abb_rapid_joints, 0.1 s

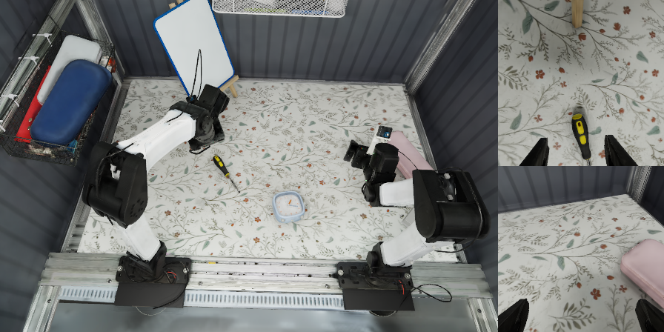R joints -1 90 21 46 9 7, 384 -329 85, 91 -16 -40, -19 -98 -6, 93. L joints -24 96 73 -44 -14 -44, 373 182 123, 43 6 -90, 37 -92 11, 51. Camera -169 45 885, 51 0 -86, 3 -100 1
T_ROB_R: MoveAbsJ [-0.9,90.2,21.1,46.4,8.9,6.8], vmax, fine, tool0;
T_ROB_R: g_MoveTo 92.8;
T_ROB_L: MoveAbsJ [-24.0,96.3,73.3,-44.4,-14.1,-44.4], vmax, fine, tool0;
T_ROB_L: g_MoveTo 50.8;

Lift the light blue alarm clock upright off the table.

T_ROB_L: MoveAbsJ [-25.0,103.6,83.6,-60.8,-8.0,-53.1], vmax, fine, tool0;
T_ROB_L: g_MoveTo 50.1;
